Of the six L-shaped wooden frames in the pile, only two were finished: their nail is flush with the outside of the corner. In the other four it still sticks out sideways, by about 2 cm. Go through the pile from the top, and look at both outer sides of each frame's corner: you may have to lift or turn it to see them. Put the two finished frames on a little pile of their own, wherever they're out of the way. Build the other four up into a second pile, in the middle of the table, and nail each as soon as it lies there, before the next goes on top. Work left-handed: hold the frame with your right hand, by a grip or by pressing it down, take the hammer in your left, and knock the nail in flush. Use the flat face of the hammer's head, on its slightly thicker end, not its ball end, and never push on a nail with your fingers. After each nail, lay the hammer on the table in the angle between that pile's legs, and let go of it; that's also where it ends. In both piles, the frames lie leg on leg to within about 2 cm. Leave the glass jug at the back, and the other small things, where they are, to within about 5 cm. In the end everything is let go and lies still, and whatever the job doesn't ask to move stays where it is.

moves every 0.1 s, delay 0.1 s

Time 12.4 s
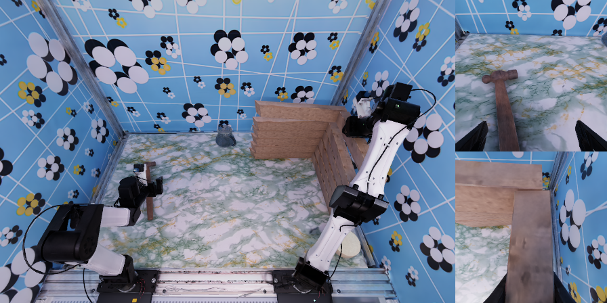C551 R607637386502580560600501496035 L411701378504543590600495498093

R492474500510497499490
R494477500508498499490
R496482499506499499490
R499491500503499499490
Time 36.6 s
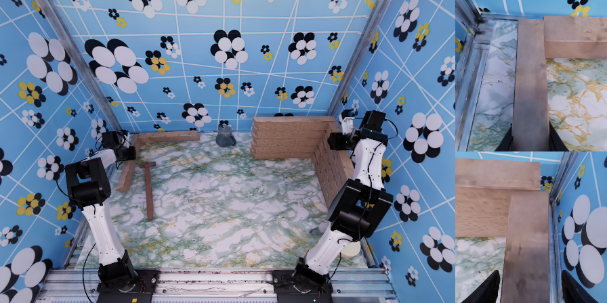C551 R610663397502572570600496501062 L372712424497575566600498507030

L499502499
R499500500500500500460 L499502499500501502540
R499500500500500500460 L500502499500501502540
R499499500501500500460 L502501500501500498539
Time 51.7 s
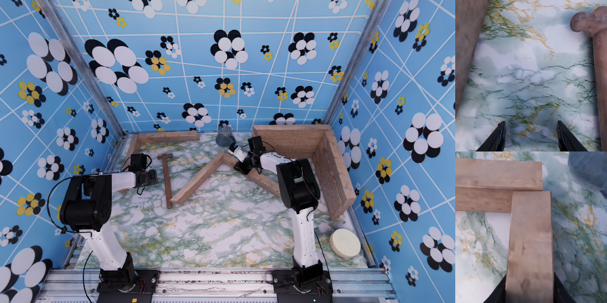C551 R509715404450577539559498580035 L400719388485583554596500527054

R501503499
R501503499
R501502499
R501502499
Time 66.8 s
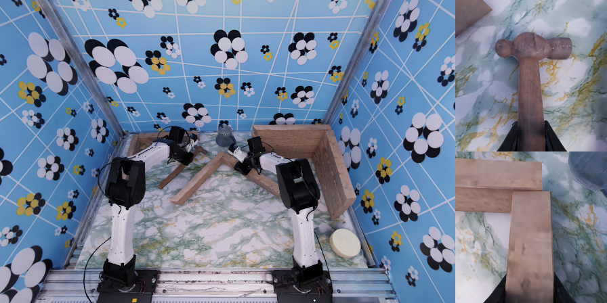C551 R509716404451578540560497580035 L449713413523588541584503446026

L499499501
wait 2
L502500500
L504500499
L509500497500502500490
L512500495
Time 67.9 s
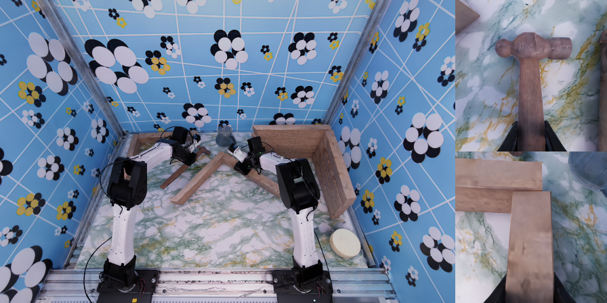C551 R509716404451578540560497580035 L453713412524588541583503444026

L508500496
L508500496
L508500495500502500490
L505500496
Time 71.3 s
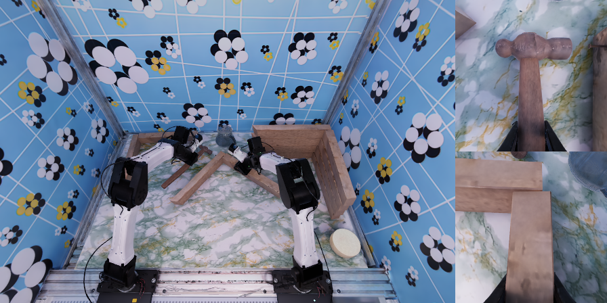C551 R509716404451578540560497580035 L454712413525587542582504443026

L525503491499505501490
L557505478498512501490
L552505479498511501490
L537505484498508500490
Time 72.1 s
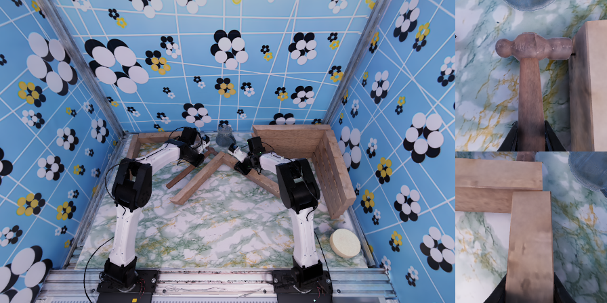C551 R509716404451578540560497580035 L462711411526587541579505439026

L464506511498493500490
L480506505498496500490
L526506488498506500490
L566507473498514500490
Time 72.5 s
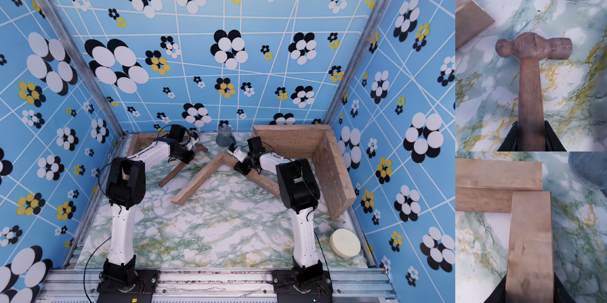C551 R509716404451578540560497580035 L450711415524587543584504445026

L562507474498514500490
L540506482498509500490
L495506500498499500490
L476507507497496498490
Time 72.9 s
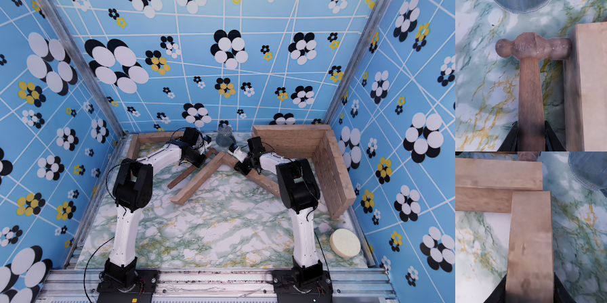C551 R509716404451578540560496580035 L465711409526587541578507438026

L464507511497493498490
L451507516497490500490
L462507511498492501490
L480507504498496501490
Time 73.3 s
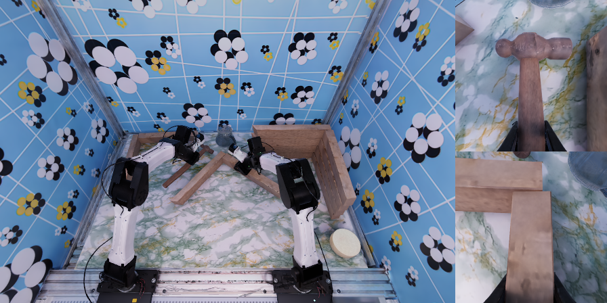C551 R509716404451578540560496580035 L454711413525587543582504443026

L527508487497506501490
L566508473497515501490
L560508474497514501490
L538507482497509500490
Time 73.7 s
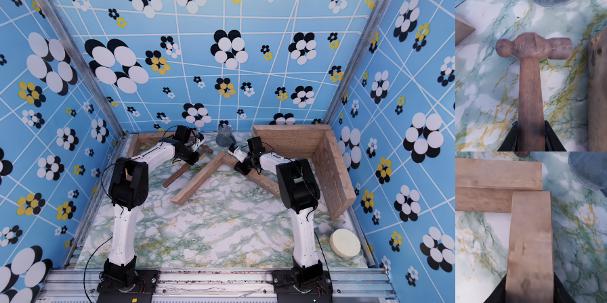C551 R509716404451578540560496580035 L461711411526587542579505439026

L497507499497500501490
L485507503497498498490
L475507507497496499490
L466508510497494500490
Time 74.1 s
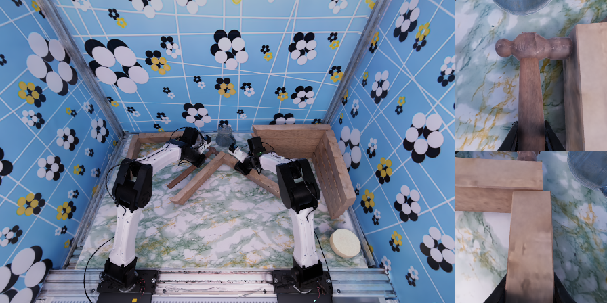C551 R509716404452578540560496580035 L464711410527587541578505438026

L472508508497494500490
L484508503497497500490
L496508499
L502508497
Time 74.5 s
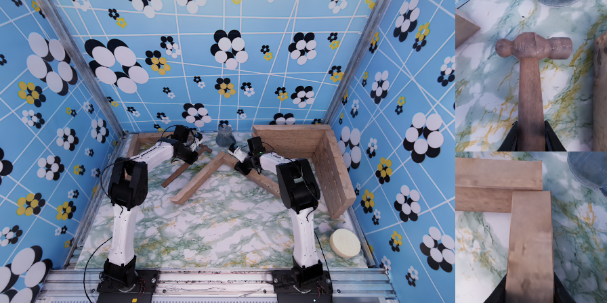C551 R509716404452578540560496580035 L455711413525587543582505443026

L502508496
L502508497
L502508497
L501508497
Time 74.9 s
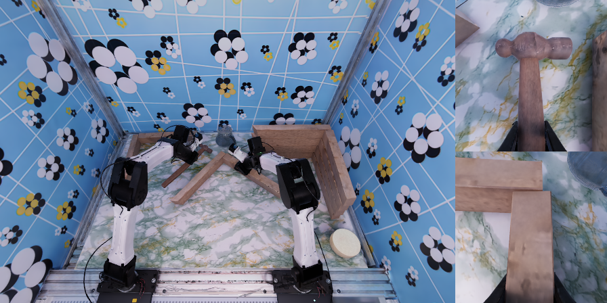C551 R509716404452578540560496580035 L455711413526587542582504442026

L500507499
L500507500
L499506500
L499506500
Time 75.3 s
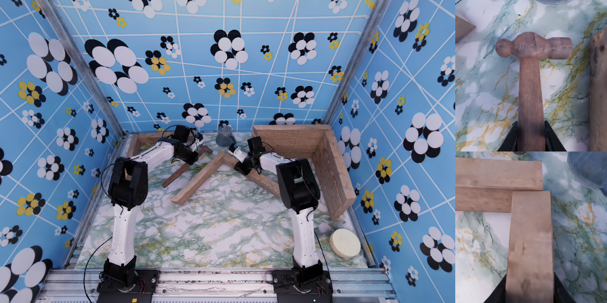C551 R509716404452578540560496580035 L456711413526587541581503442026

L499505500
L499503500
hold
hold
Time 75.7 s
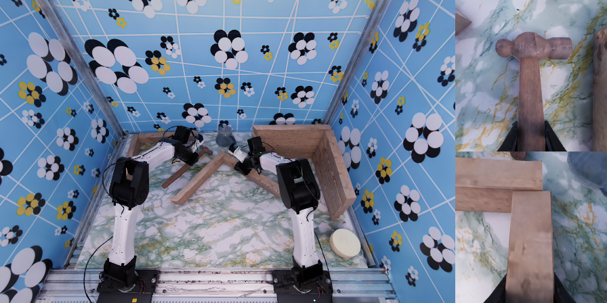C551 R509716404452578540560496580035 L455713412525588540581503442026

hold
R500500501501500500537 L499493500
R500500501501500500537 L499487499
R499499501501499500532 L498472496
R498496503 L497459494
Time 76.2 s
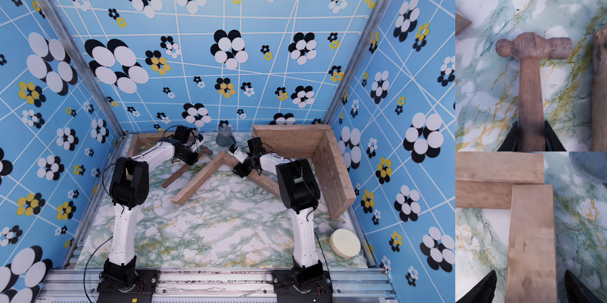C551 R510717403453579539560496580070 L455712412525588540581503442026

R497494504 L497461494
R498494504 L500453487503500499490
R498494504 L503446479504501499490
R498494504 L503448479504501499490
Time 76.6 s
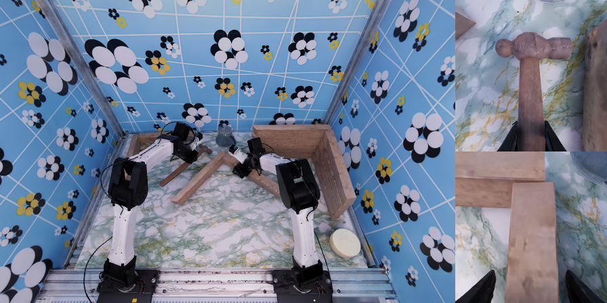C551 R510717403453579539560496580071 L455707411525589538581502442026

R499489503 L508458470504501498490
R500485502 L513473461503501498490
R501482501 L513485458
R504472499 L518487462502500498490
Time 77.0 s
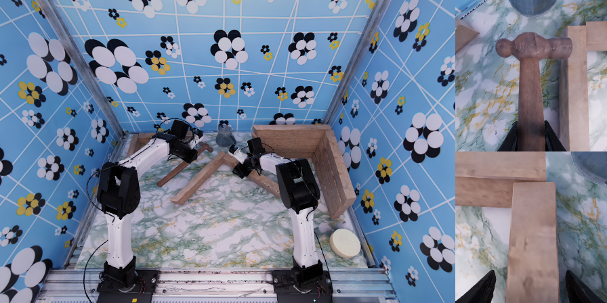C551 R510718403453579539560496580071 L458696401527588539579503439026

R507462498502501502500 L520485467505499497490
R509452497503501502500 L520485468507499496490
R515441497505503503500 L523487469507498496490
R521437495505504503500 L525488472508498495490
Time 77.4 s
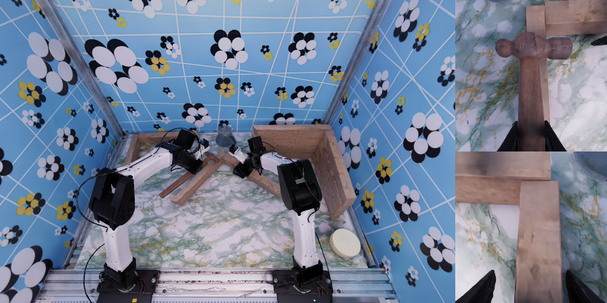C551 R510714401453580537559497581071 L465697388529589536576501435026

R527441494504506503500 L526491476508498495490
R534449491502508502500 L525498479507497496490
R536457487500509502500 L524502483507497496490
R538462484499510501500 L524506485508496496490
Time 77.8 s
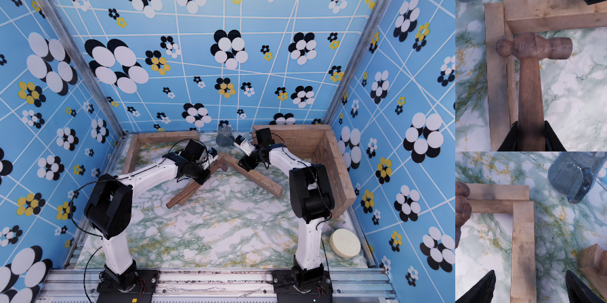C551 R517697401454577544563494577071 L475699378533587537574501433026

R529474485498508501500 L514501492507496496490
R529475485498509501500 L512504497507495496490
R533475485498510501500 L512509500508495495490
R540470483499512501500 L513519499508496496490
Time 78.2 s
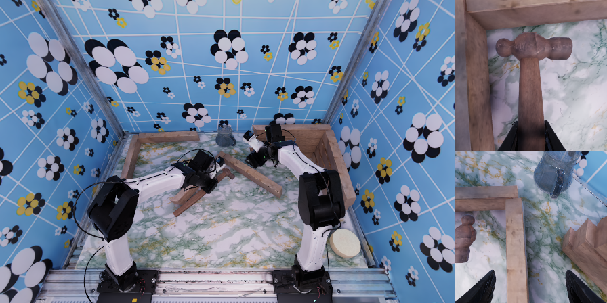C551 R525689399456577547568494573071 L482704372535586537573500431026

R533473487500510501500 L509517499506496497490
R532472486500510501500 L509519500504497498490
R533474485499511501500 L506522503504496498490
R539471483499512501500 L505528503504496498490
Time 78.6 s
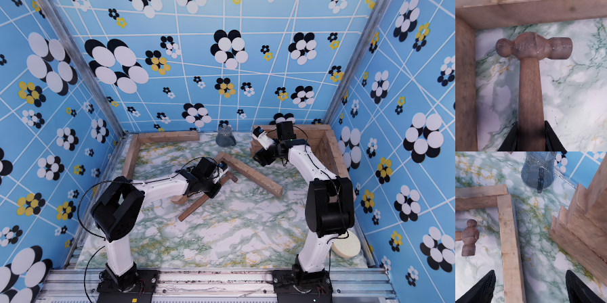C551 R534682396460576551574494567071 L486709370537584540573500431026

R533474486500511501500 L502524501503496499490
R533473487501511501500 L500520502503496499490
R535474487500512501500 L499513504504496499490
R542471486500513501500 L498512506504496499490
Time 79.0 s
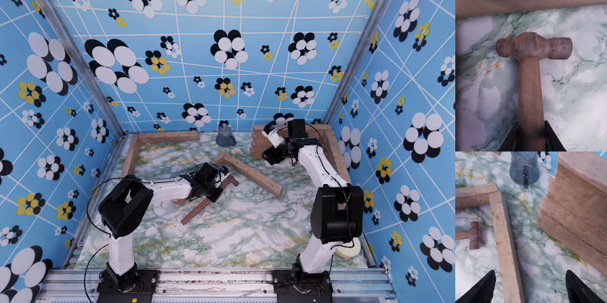C551 R543676394464576554579495561071 L487716369537584539573500432026

R534473489501511501500 L497510504503496499490
R533470490503511501500 L496509502502496500490
R535468491503512501500 L495507502502496500490
R541466490503513501500 L496506502502497500490
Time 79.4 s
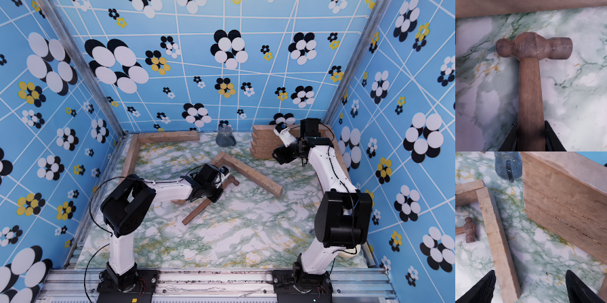C551 R553673391469577556585496553071 L487718370538583541573500432026

R535470492504511500500 L496506502502497500490
R533471491504511500500 L495506501502497500490
R535473489503512501500 L495505501502497501490
R543470490503514501500 L497503501
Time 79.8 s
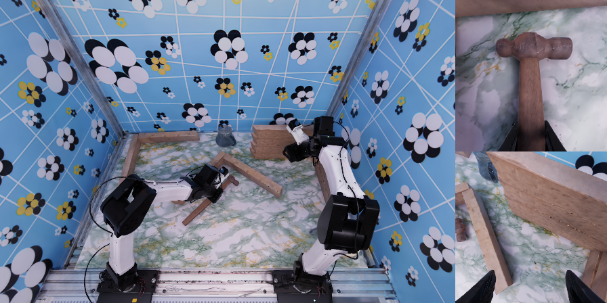C551 R564668390475576559590496544071 L487718370537583542574501433026

R536472491504512501500 L499500502
R534474491504511501500
R535478490504512501500
R542477490504513501500
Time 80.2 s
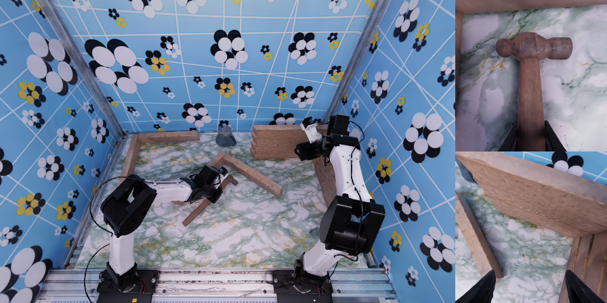C551 R576665389481576562594496534071 L486719371536583544575502434026

R548479490504515501500
R547481491504515501500
R542486492504514501500
R531489494503510501500
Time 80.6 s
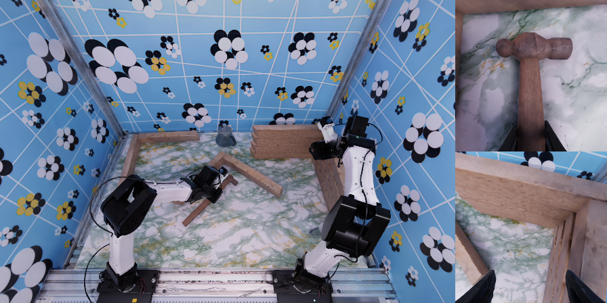C551 R590663386490575565598495520071 L486719371536582544575502434026

R527491496503509501500
R526492498503508501500
R526493499503508501500
R524493500503508501500
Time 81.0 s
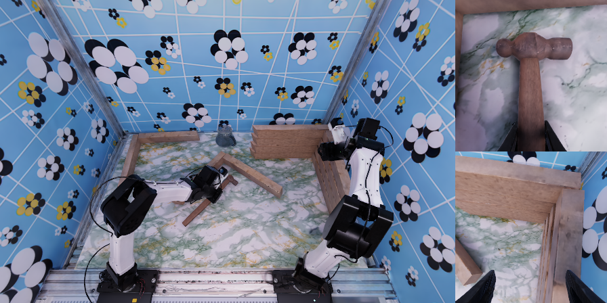C551 R598662385495575566599496512071 L486719371536582544575502434026

R520492501504507500500
R517491501504506500500
R517490502505506500500
R517491502504506500500
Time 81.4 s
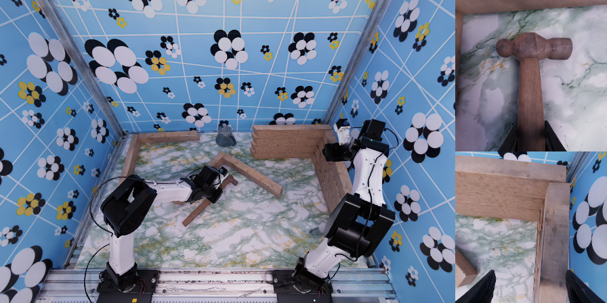C551 R602663384497575566600497508071 L486719371536582544575502434026

R517492502504506500500
R517492502504505499500
R516491502504505499500
R513490502504504499500
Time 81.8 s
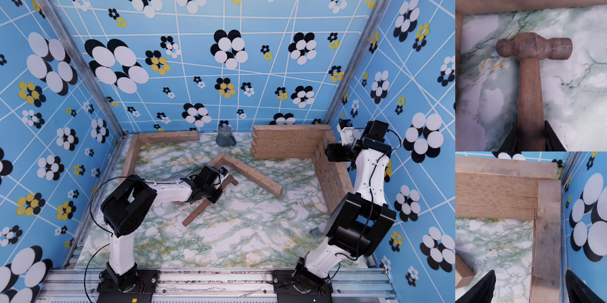C551 R605664384499575566600497505071 L486719371536582544575502434026

R511490502504503499500
R509489503504503499500
R509489503504503499500
R509489503504503499500
R509489503504503499500
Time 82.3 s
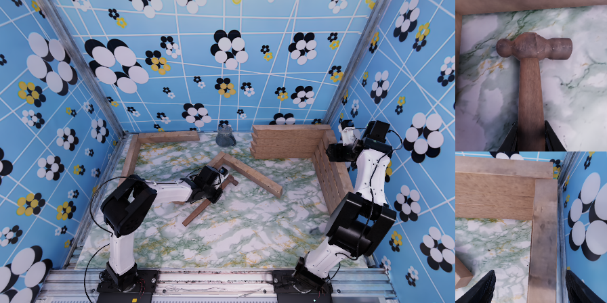C551 R606664384499575566600497504071 L486719371536582544575502434026

R508491502503503499500
R505494501502502500500
R502497501
hold
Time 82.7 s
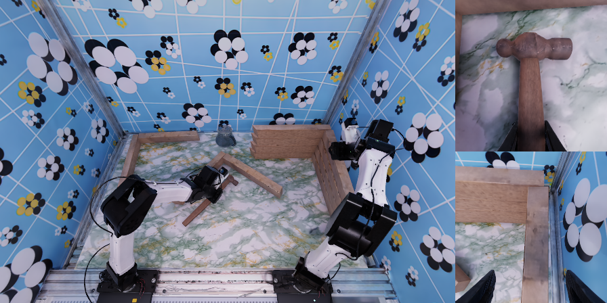C551 R608661384502573568600496502071 L486719371536582544575502434026

hold
hold
hold
L500500500499500500525
L499500500499500500525
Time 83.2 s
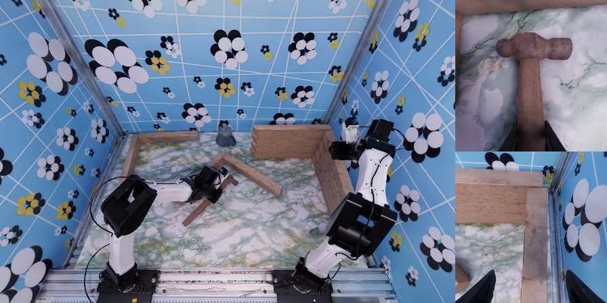C551 R608661384502573568600496501071 L486719371536582544575502434027

L499500500499500500521
L498503498
L497503497
L497503497
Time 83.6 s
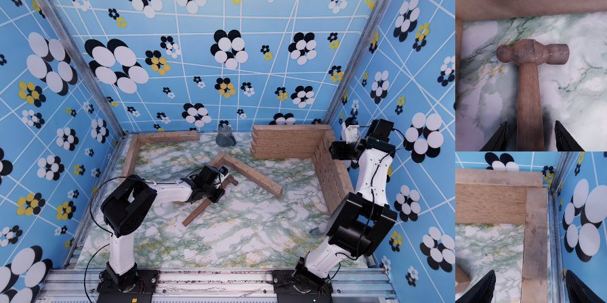C551 R608661384502573568600496501071 L487718371538581545575502434050

R501507506 L496498496
R503514512 L495493494
R506522521 L493480489
R506527527 L491466486
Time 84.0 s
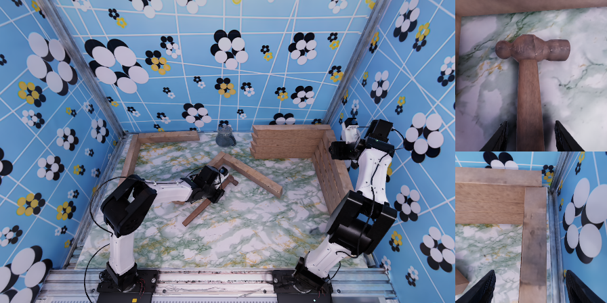C551 R609663386502573568600497501071 L487718370536583543575502434050

R504525526501500499491 L489457479500501500500
R501520524502500498491 L487459472499502500500
R498513520502500498494 L486473469497502502500
R498511516501500498495 L484484462495503504507
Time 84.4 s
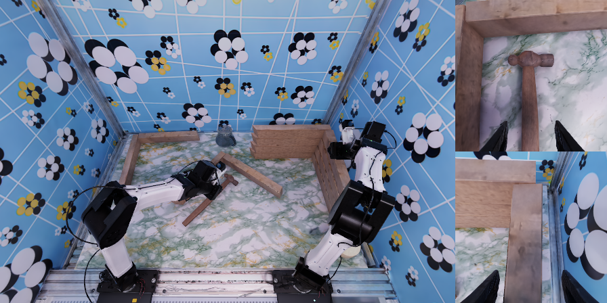C551 R612671393501573568600498501063 L485703367540579546574502433050

R498513513500500499495 L483490460494503505507
R498512511 L483491459494503504500
R497508508 L486495469495502503500
R497504506 L487497474496501503500
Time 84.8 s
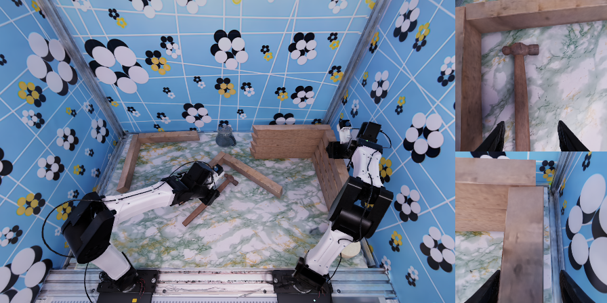C551 R612675396501573568600498501058 L483695358540581543572501430056

R496502504 L488500477496501503500
R496503503 L488501476496501503500
R496503502 L489499479496501503500
R496503502 L490500482496500502500
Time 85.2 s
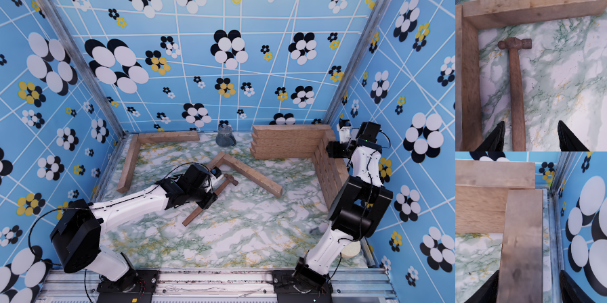C551 R612675397501572569600497501058 L481692352541581541570501429056

R497504501 L491502484496500503500
R498504500 L492503485497500502500
R500504499 L492502485497500502500
R500504499 L492501485497500502500
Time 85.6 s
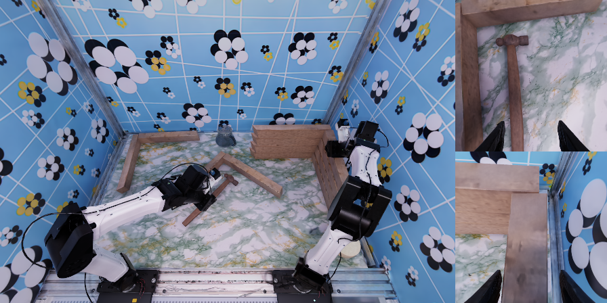C551 R611675398502572569600496501058 L480690349541582540569501428056

R499504498 L492502486497500502500
R499504498 L493504488497499502500
R499504498 L493506491498499502500
R499503499 L493507492498499502500
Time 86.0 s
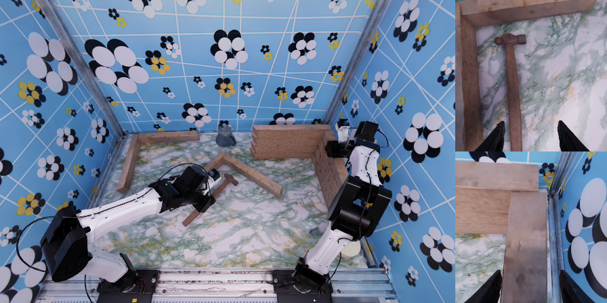C551 R611675398502573569600496501058 L479689347541582539569500427056

L493507493498499502500
L494507494
L494507494
L495506495
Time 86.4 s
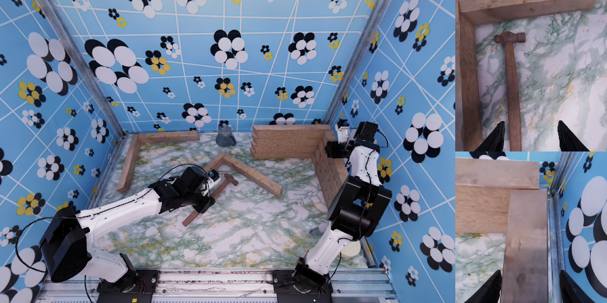C551 R611675398502573569600496501058 L479690347541583539569500427056

L497503497
L498501500
hold
hold
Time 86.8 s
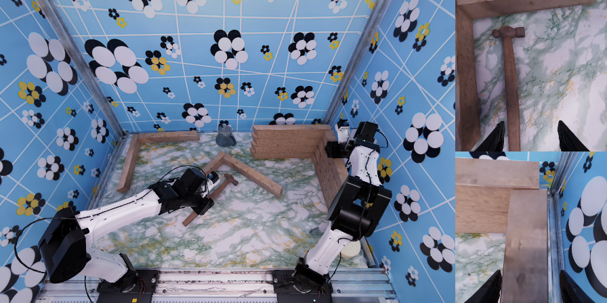C551 R611676398502573569600496501058 L478691345540583538569500428056

R499500500500500500460
R500500500500500500460
R500500500500500500461
R502500499500501499465
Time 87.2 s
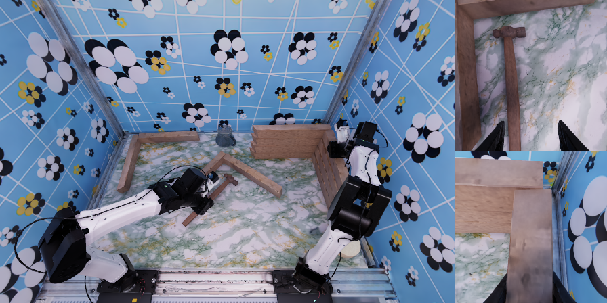C551 R611676398501573569600497501035 L478691346540583538569500428056

R502500499500501499465
R502500499500501499465
R502490499499501499490
R502479499498500500490
R502459499496500500490
R501440499495500501490
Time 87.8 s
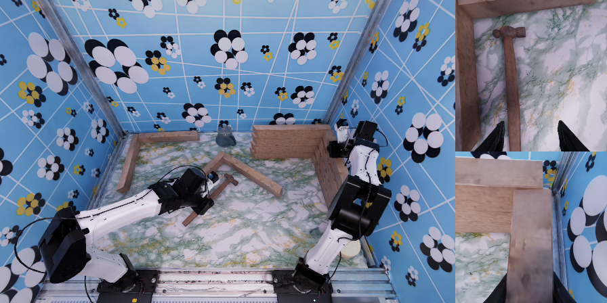C551 R611675398501575567600497502035 L478691346540583538569500428056

R500434498497501501490
R496431498501500501490
R493443497505498502490
R491457497506497502490
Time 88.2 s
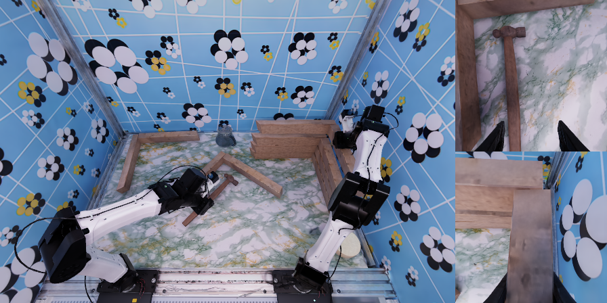C551 R614665398504581558600496499035 L478691346540583538569500428056

R491469498507497502490
R492471502508497502490
R494466506510498501490
R495465507512498501490
